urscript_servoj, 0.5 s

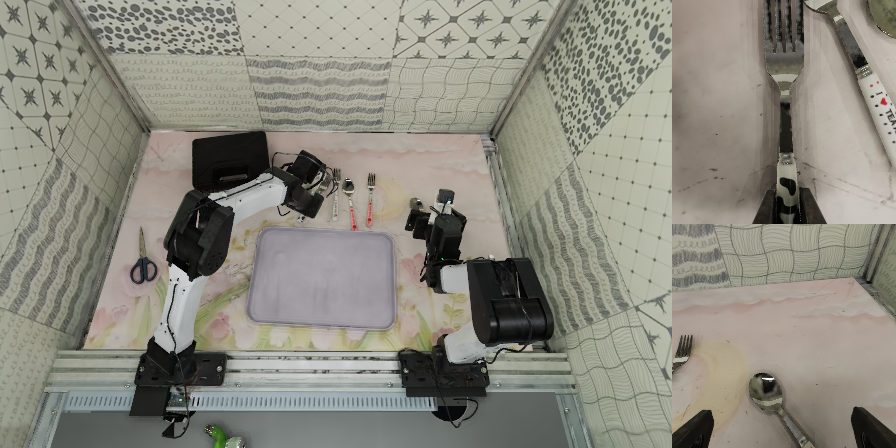R joints 3 89 20 49 9 4, 389 -308 98, 93 -11 -36, -12 -99 -1, 87. L joints -33 130 98 -34 -3 -3, 445 26 23, 35 -18 -92, -48 -88 -1, 14. Camera -113 -36 929, 48 -2 -88, 0 -100 2
servoj([0.0521, 1.5600, 0.3564, 0.8494, 0.1610, 0.0765]) # right
rq_move(0) # right
servoj([-0.5768, 2.2708, 1.7055, -0.6017, -0.0561, -0.0573]) # left
rq_move(215) # left

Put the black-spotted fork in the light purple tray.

servoj([-0.6440, 1.9409, 1.3592, -0.5268, -0.1254, -0.2486]) # left
rq_move(255) # left
